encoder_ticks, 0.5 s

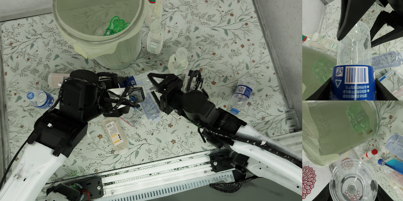R joints 42 73 37 12 4 110, 298 -44 198, 73 57 -37, -46 0 -89, 58. L joints -35 82 63 -27 18 53, 295 36 208, 37 -63 -68, -90 -6 -44, 59. Camera 149 -9 771, 17 -3 -98, -20 -98 0
2529,2873,2465,2190,2089,3295,58,1649,2983,2768,1740,2249,2653,59

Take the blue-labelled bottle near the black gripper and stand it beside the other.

2526,2874,2464,2193,2087,3294,51,1650,2986,2768,1738,2249,2657,50
